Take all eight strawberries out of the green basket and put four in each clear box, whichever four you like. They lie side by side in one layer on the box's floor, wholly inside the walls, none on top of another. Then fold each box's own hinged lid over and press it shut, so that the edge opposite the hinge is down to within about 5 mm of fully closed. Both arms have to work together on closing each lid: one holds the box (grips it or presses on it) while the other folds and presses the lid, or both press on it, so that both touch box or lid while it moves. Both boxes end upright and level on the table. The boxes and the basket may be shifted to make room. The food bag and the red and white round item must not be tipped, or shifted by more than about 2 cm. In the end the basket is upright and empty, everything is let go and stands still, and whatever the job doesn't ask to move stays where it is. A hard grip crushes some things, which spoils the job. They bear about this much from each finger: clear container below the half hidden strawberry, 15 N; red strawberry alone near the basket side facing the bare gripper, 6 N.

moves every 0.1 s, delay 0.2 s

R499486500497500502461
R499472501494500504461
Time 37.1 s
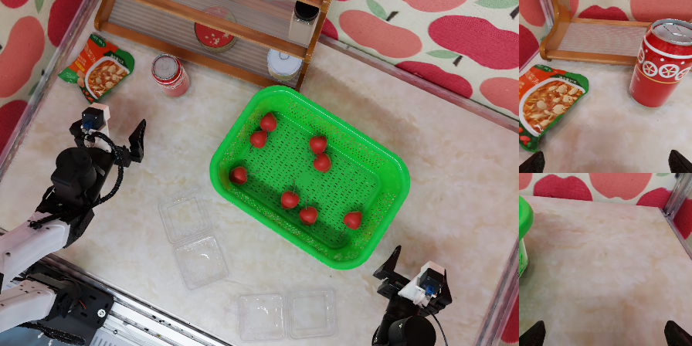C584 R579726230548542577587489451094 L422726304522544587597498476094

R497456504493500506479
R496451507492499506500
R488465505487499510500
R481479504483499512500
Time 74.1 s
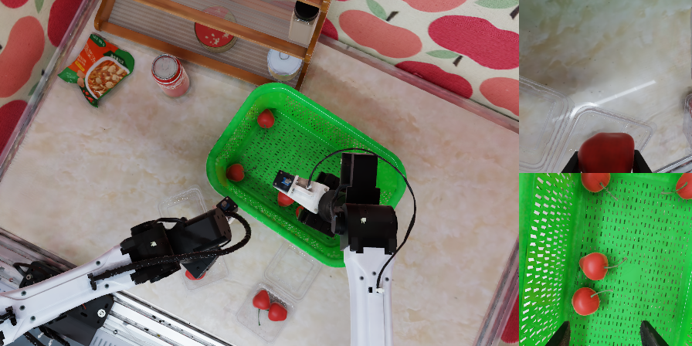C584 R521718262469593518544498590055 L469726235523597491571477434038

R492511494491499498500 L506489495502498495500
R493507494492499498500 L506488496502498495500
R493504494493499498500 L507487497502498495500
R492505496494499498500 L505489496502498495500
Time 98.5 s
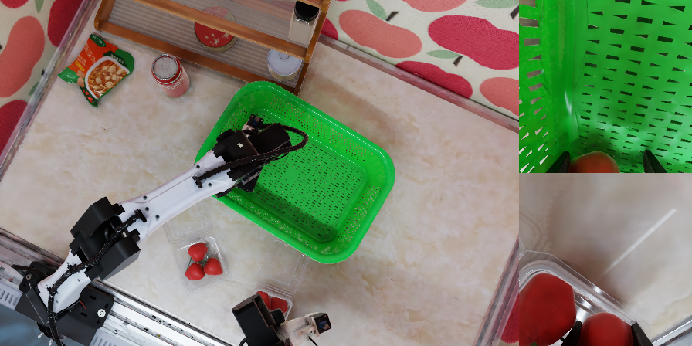C584 R503739192503600497530496405039 L481741277488599503592512462055

R494480506502497503500 L500494500501500499478
R496470516505490501536 L500493501501500499488
R498462524507483500536 L501493501
R503468534508478497520 L502481500502500497500
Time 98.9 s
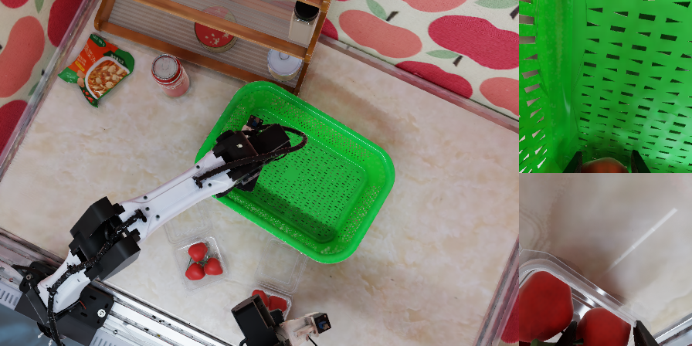C584 R502737193502600498531497405052 L481742277488599503592512462036

R509476539508475495500 L503470499502501497500
R514485543507475493500 L504460497505501491500
R515491546507474492500 L505453495507501486500
R514493548507473492500 L505452492509502483500
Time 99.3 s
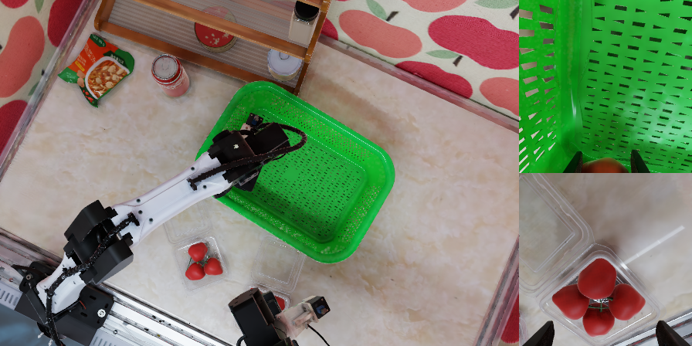C584 R502728201503600506547504412080 L481736277491599506592510462036

R514493551508472492500 L508453492510502481500
R515492553509472492500 L508460490509502481500
R516493554509473492500 L507465487508502483500
R515494550509475492500 L503471481507502485500
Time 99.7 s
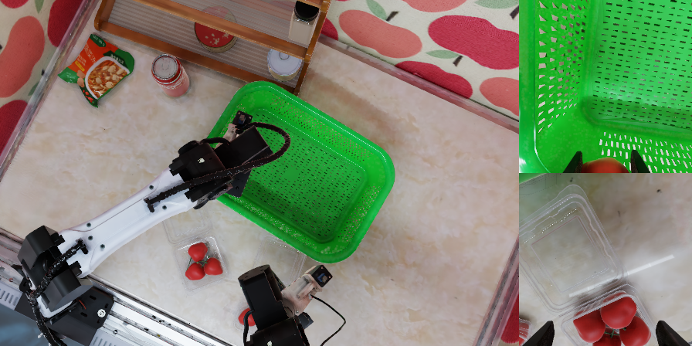C584 R507727212509599510566501425080 L479720275507599515593499462036

R514494546508478493500 L499474477506502486500
R509495535507484495500 L492485472504501489500
R505494526506489497500 L489493471503500490500
R501495519506493499500 L489504470501499494500
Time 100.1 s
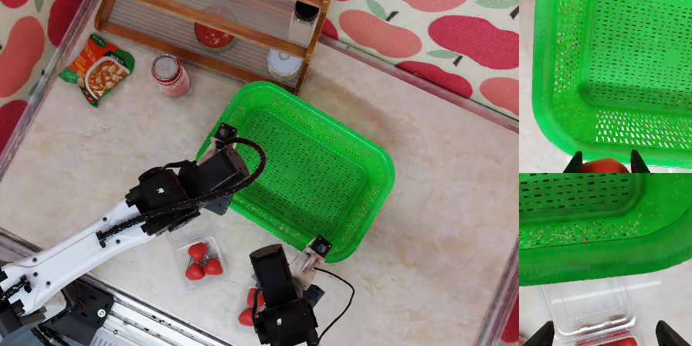C584 R512726223514598516580498440080 L476710268520596522591490459036

R500495517505496500500 L489511470500499496500
R500495517505497501500 L492517470499498499500
R500496516505498501500 L491520470498498502500
R499496514504499501500 L493521469496497505500
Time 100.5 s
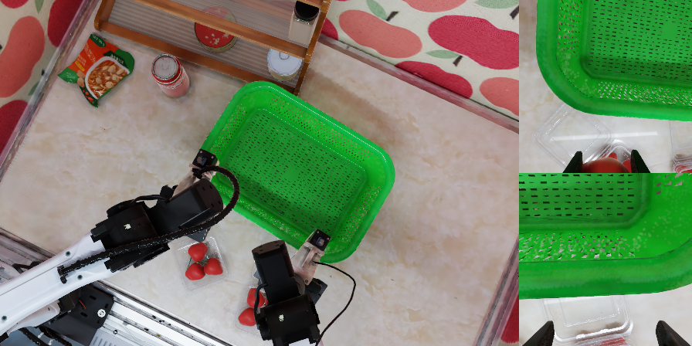C584 R513726224515597517584497445080 L468710257524595522590487458036

R499498510503499500500 L493522469495496508500
R499499505 L492523467494496512500
L490524467493496515500
L490522476494496513500
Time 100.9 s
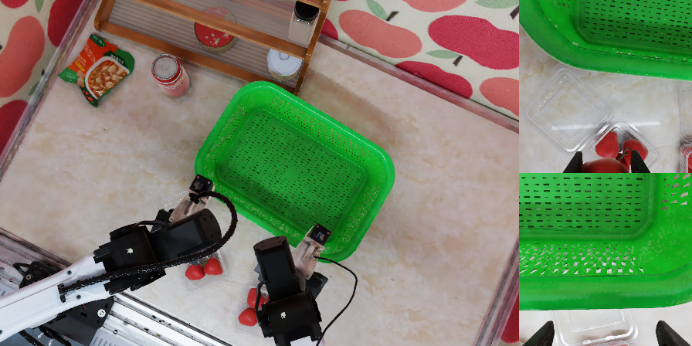C584 R513725228514597521584499446080 L465715246520596517590489457036

L489523480494495514500
L490520481494495514500
L491520480494496514500
L493518481494497513500
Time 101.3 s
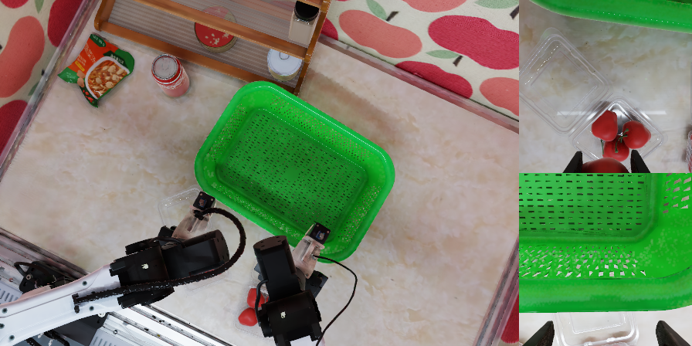C584 R513725228514597522585499447080 L464719238510599512591495459036

L496512488496497509500
L497509490496497508500
L498507490496498507500
L499508489496498507500
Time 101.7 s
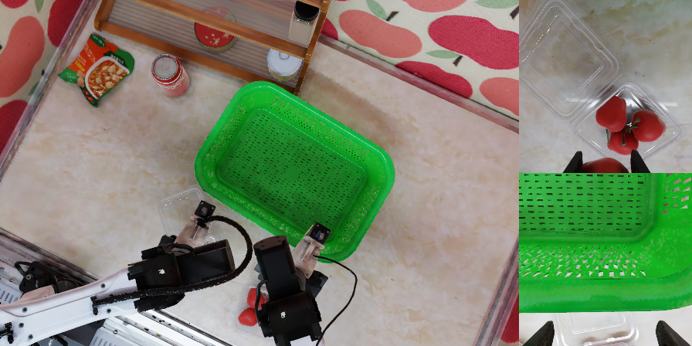C584 R513725228515597522585499447080 L461723234500600508592503460036

L499509488496498507500
L499509488496498507500
L498509488496498508500
L499507491497498507500
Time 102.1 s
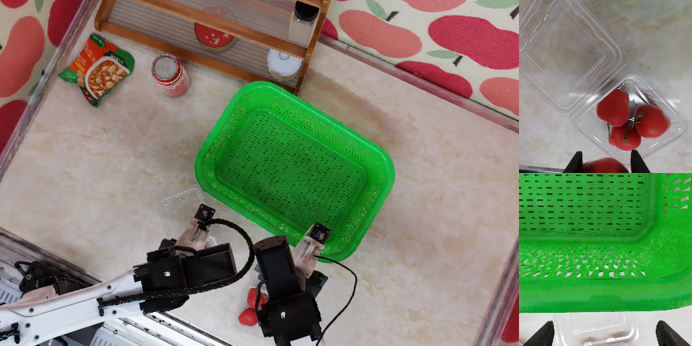C584 R513725228515597522585499447080 L460725231497600506592506460036

L500505494497498505500
L500504496498498504500
L501504496498499504500
L501504497498499504500
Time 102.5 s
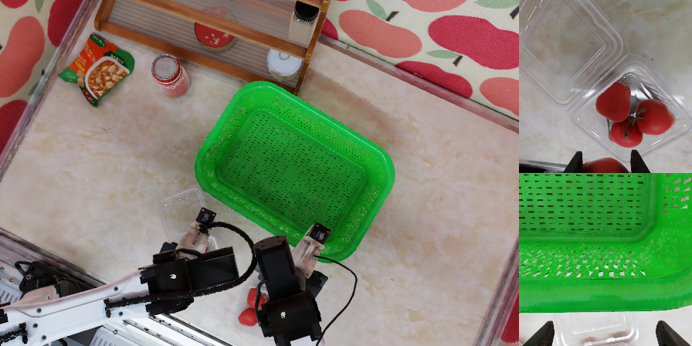C584 R513725228515597522585499447080 L460725229494600504592508461036

L501504497498499504500
L500504497499499503500
L499502497
L499501498
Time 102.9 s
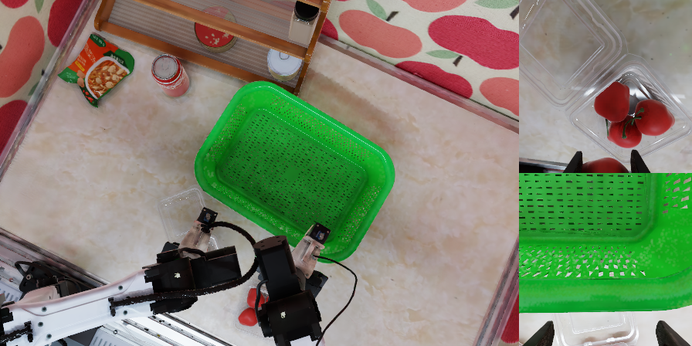C584 R513725228515597522585499447080 L460726229492600503592509461036

hold
hold
hold
hold
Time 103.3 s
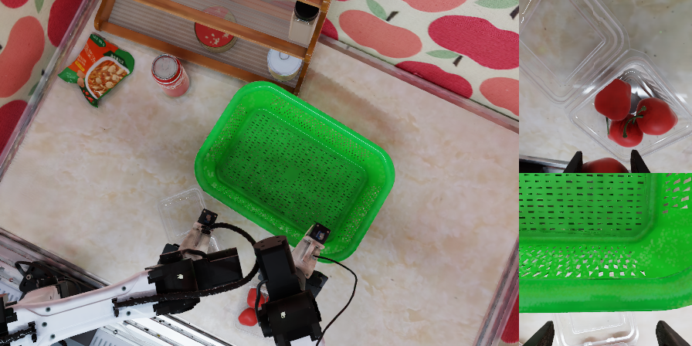C584 R513725228515597522585499447080 L460726228490599503592510462036

hold
R505495491503499501460 L500501502501506495500
R510490482506498502460 L500503502503512489500
R511490480507490505460 L500504503504517484500
R509490488507483507460 L502501504505520481500
R504496497507476509468 L508499506506522478500
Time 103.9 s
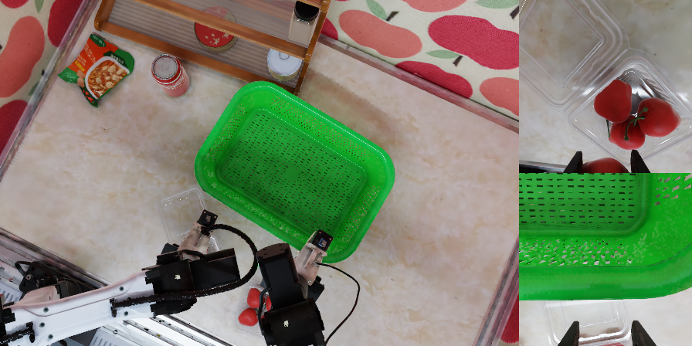C584 R515725224514596523585500447037 L458728228493600503590508457036

R499502499506471510492 L511501506507523477500
R496504498506469511500 L510502507507523477500
R494501499508467511500 L511501507507523477500
R493499501511467511500 L513500507507523476500
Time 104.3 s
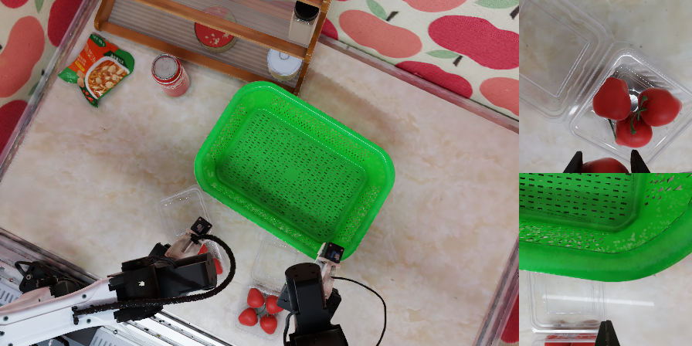C584 R520724220504596528592507462000 L456729228510599507581496441036

R493498501512466511500 L514499506507523476500
R493498501513466511500 L515499505507524476500
R492498501514466511500 L516497505508524475500
R491499501515466510500 L516499504507520479500
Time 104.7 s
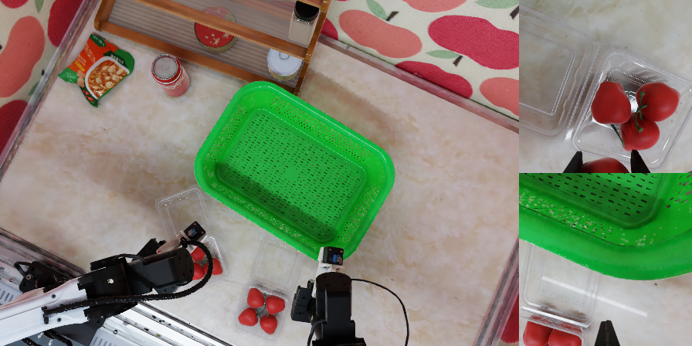C584 R523726217489594532598516486000 L455731229528596507567485427036

R491498500517466510500 L516500503506516483500
R491498501518467510500 L517501503505511487500
R491498501519467510500 L516503504504507489500
R490498502521467510500 L517503505503505492500
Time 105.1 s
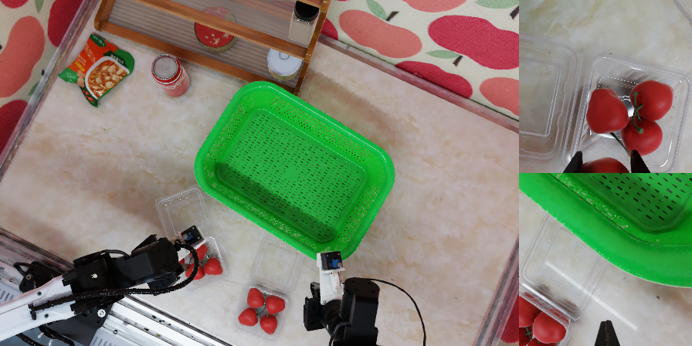C584 R524729216473590534596524513000 L456734230542591504552480417036

R489500502521468511500 L519502506503504493500
R489503501521469511500 L519501507502503494500
R488503501522469511500 L520498507503502494500
R488501502524470511500 L516499505503502494500
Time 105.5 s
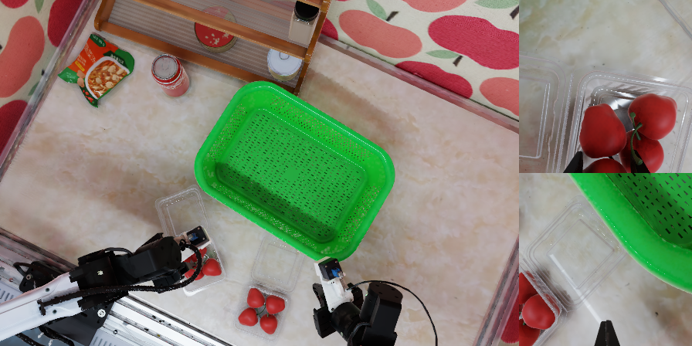C584 R525730215459583537588526540000 L459736231545589503549479415035

R488500502525471511500 L511502503503502494500
R489500502526472511500 L507504502503502494500
R489500501526473511500 L503507500502502495500
R489500501527475511500 L502506500502501496500
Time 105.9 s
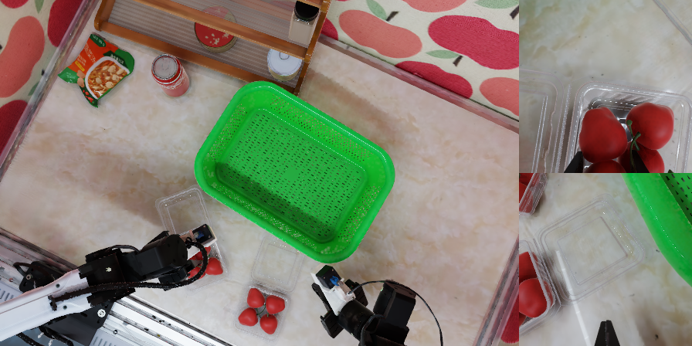C584 R525734215444574537573523564000 L461737231546589503548478415035

R489498502528476512500 L502504500502501496500
R490496503530478512500 L502503500502501497508
R492495504531479512500 L502503500502501497508
R493490505525485510500 L494490499501501498505
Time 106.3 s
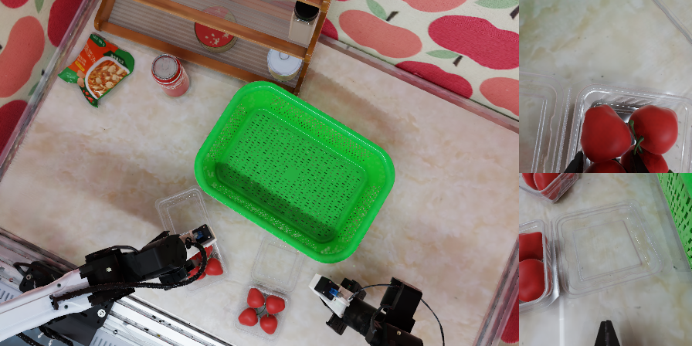C584 R524739214431563536556514582000 L462738231547588504548478415036

R494487506518490509500 L486479499
R493485504512495508500 L495470499500495502539
R494486503507498508500 L509466500500491506539
R494489501504499508500 L527473503499487509521
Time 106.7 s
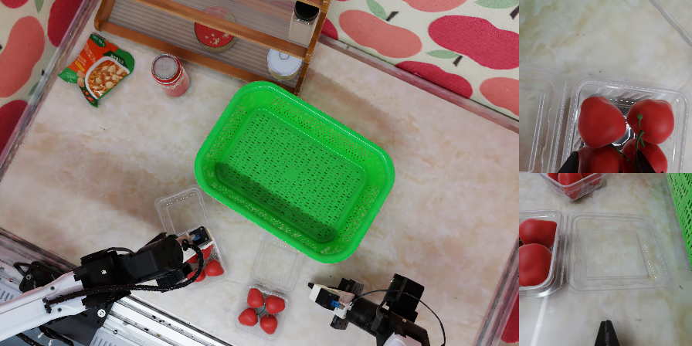C584 R524740215424554536542500591000 L460735230547588504548478415051

R495490501503500508500 L535482504499484510500
R496491501502500507500 L534492507499481512500
R497493501502500505500 L535495508500479512500
R498495501501500503500 L537493512502479510500
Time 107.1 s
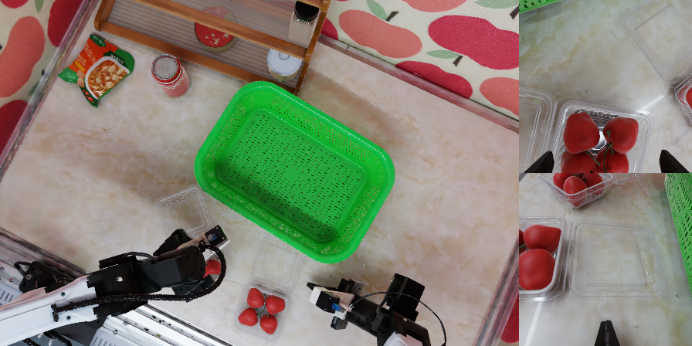C584 R523738215421550536541498591000 L469727230540592506557481420080

R499497501 L537492515503479509500
L533493520503479510500
L530494524503479510500
L521496526504481510500
